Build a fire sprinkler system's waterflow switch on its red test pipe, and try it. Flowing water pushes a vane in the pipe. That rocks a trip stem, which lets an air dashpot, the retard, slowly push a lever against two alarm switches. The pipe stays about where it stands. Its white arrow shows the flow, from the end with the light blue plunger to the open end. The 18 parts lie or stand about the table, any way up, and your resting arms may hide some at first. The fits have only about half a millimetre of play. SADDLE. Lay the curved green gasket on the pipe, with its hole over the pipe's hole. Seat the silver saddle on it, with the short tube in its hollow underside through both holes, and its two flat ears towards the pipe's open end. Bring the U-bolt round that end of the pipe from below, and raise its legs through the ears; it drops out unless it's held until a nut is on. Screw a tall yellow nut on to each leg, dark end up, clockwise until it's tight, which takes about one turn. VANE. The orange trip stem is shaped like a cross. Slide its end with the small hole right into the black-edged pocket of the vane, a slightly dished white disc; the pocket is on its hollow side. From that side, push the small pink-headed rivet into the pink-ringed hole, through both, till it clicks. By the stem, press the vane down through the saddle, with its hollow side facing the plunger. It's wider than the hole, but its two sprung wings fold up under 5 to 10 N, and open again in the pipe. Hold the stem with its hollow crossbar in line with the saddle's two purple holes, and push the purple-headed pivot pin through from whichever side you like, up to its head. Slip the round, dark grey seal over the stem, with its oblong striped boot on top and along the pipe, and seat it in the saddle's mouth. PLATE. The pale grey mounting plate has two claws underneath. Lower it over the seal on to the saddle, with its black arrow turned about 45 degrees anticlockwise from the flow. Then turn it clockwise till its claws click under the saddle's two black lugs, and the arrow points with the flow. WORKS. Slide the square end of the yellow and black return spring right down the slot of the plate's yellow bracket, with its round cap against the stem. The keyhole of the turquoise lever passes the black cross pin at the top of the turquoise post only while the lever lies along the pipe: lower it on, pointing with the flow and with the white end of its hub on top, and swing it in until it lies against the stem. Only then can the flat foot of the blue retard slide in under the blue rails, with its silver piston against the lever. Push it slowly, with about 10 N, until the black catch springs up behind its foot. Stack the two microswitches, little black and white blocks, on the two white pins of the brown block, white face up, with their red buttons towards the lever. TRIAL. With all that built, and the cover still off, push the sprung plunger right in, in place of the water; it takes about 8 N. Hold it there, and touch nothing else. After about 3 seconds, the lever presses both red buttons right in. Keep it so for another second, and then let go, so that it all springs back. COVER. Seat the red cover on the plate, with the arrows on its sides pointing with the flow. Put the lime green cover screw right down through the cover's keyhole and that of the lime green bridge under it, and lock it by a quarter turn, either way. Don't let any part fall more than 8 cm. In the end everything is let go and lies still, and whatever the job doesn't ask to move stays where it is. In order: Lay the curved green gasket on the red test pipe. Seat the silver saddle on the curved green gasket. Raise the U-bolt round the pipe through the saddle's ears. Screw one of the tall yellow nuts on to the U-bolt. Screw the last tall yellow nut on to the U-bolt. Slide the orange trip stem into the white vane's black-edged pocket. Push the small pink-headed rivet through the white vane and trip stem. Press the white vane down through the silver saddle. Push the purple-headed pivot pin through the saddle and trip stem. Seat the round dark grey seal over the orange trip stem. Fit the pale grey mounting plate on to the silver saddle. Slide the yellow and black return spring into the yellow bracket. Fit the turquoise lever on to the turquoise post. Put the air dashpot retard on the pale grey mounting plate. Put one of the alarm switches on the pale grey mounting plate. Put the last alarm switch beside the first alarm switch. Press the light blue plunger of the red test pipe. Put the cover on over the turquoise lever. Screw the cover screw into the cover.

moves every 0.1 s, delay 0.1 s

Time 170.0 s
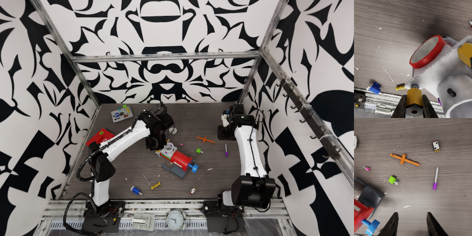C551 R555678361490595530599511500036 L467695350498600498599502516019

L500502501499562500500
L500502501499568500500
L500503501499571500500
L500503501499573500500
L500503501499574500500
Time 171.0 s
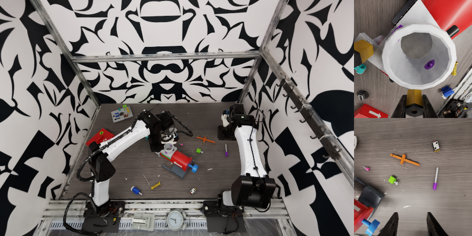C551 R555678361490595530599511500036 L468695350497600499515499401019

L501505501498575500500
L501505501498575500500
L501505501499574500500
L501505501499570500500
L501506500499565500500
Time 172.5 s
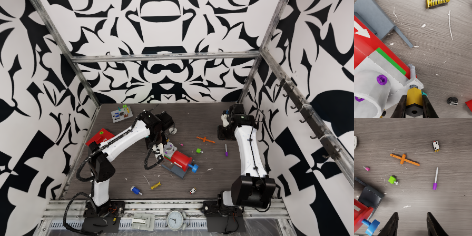C551 R555678361490595530599511500036 L468695349497600500404497472019

L501505501
L501505501
L501504501
L501504500
L501504501
L501504501
L500504501
L500504500
L500504500
L500504500499499501519
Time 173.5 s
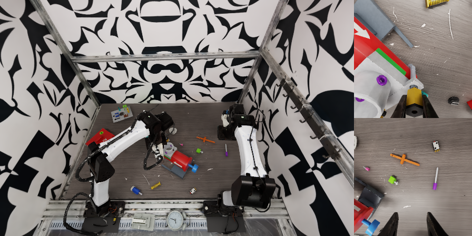C551 R555678361490595530599511500036 L468695349497600501404498473019

L500504500499499501519
L500502499499499501512
L499498498
L498496497
L498496497
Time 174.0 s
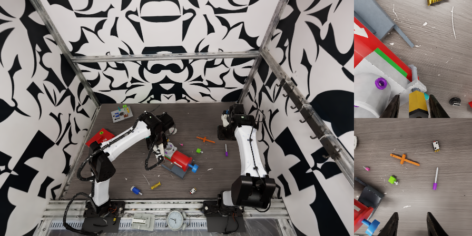C551 R555678361490595530599511500036 L468698350497600501404497473037

L498496497499493500500
L499496498499487500500
L500496499500470500500
L500496499501456499500
L501497499501441499500
L500498499501431499500
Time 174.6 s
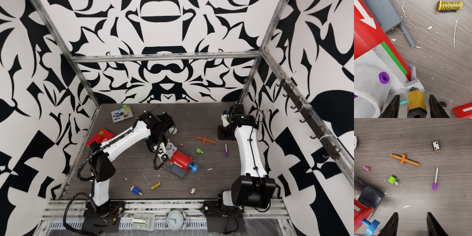C551 R555678361490595530599511500036 L468697349496600500415497448037

L500498499501425499500
L500498499501422499500
L500498499501420499500
L500498500501419499500
L501498500502418499500
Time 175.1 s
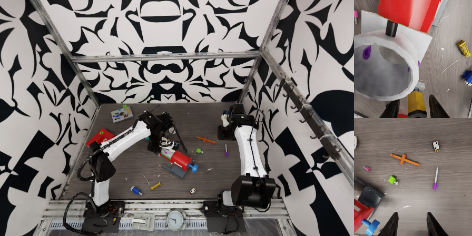C551 R555678361490595530599511500036 L468697350496600499485499401037

L501498500502418499500
L501498500502418499500
L501498500502418499500
L501498500502418499500
L501498501502418499500
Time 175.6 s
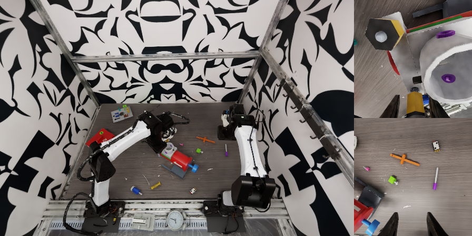C551 R555678361490595530599511500036 L467697350496600499573502431037

L501498501502423499500
L501498500502427499500
L501498501502442499500
L501498501502455499500
L501498501501472499500
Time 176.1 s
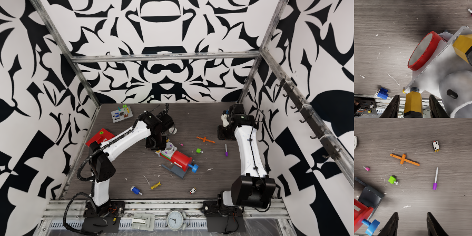C551 R555678361490595530599511500036 L467697350498600498600503508037

L501498501501483499500
L501498501501491499500
L501498501501495499500
L501498501501497499500
L501498501
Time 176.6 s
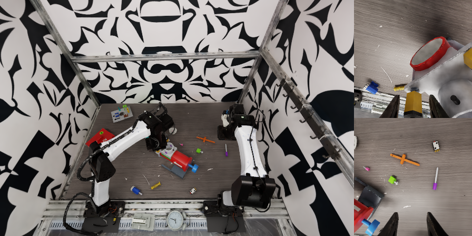C551 R555678361490595530599511500036 L466697349498600498597503526038

L501498501
L500498501
hold
hold
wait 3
L499496500
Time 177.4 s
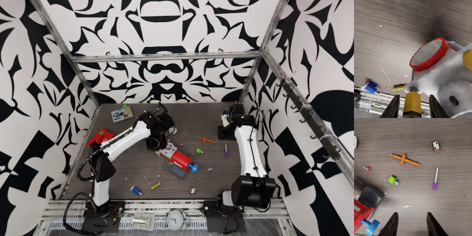C551 R555678361490595530599511500036 L467697350498600499596502527038

L499494500
L499494500
L499494500
L499495500500500500495
L499495500500500500495
L498496499500500500494
L498498499500500500494
L498499499500500501494
L499499500500500500494
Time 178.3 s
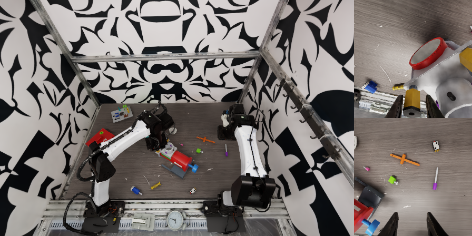C551 R555678361490595530599511500036 L467696350499600499596502527028

L499499500500500500494
L500499500500500500494
L500499500500500500494
L501499500500500500494
L501499501500500500494
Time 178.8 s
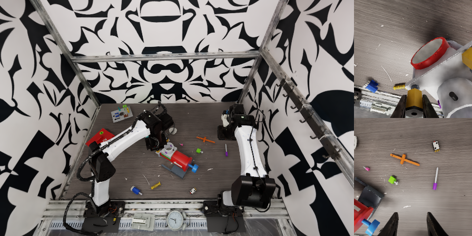C551 R555678361490595530599511500036 L466696350498600498596502527019

L501500501500500500495
L501501501500500500495
L501502500500506500507
L501502501500511500500
L501502501500526500500
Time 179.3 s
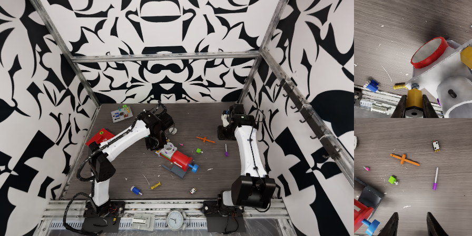C551 R555678361490595530599511500036 L466695350498600498597502526019

L501503501500538500500
L501503501499552500500
L501503501499562500500
L501503501499568500500
L501504501499571500500
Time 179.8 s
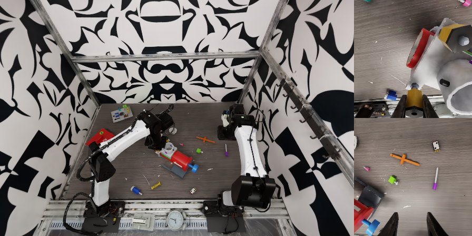C551 R555678361490595530599511500036 L467695350498600498597502477019

L501504501499572500500
L501504501499573500500
L501504501499574500500
L501505501499574500500
L501505501499574500500
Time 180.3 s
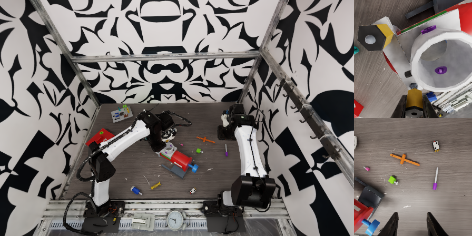C551 R555678361490595530599511500036 L467695350497600498547500412019

L501505501499574500500
L500505501499574500500
L500505501499575500500
L500506501499575500500
L500505501499574500500
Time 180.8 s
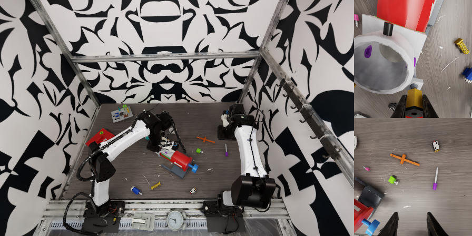C551 R555678361490595530599511500036 L468695350497600499464498407019

L500505500499570500500
L501505500499565500500
L500505501499551500500
L500505500499540500500
L500505501500525500500
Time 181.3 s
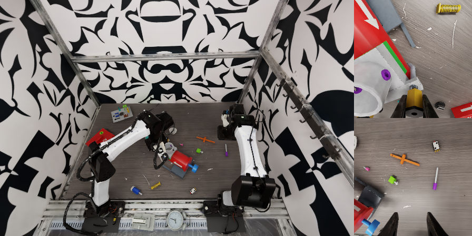C551 R555678361490595530599511500036 L468695349497600500410497456019

L500505500500515500500
L500505500500509500500
L500505500500505500500
L500505500500504501500
L500505501
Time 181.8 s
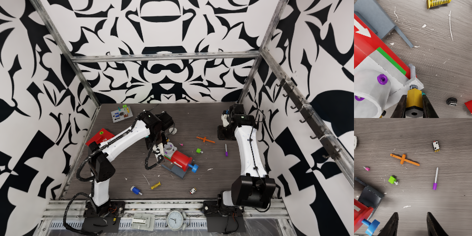C551 R555678361490595530599511500036 L468695349497600500404497471019

L500505501
L500505501
L501505500
L501505500
L501505500
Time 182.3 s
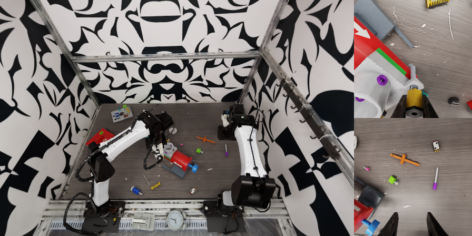C551 R555678361490595530599511500036 L468695349497600500404498473019

L501504500
L501504500
L501504500
L500504501
L500504501
L500504501
L501504500
L501504500
L500504500
L500503501
L500503501499499500519
L500503501499499500519
L501501500499499500512
L500495499
L499492498
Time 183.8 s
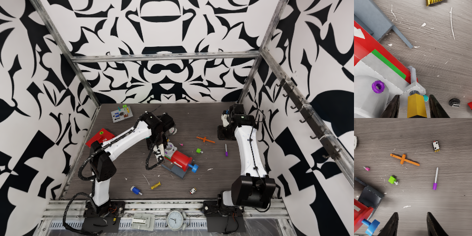C551 R555678361490595530599511500036 L468699349495600500404495473038

L500492498
L499492498501493499500
L500492498501487499500
L499493498501470499500
L499494498501456499500
L499494498502441499500
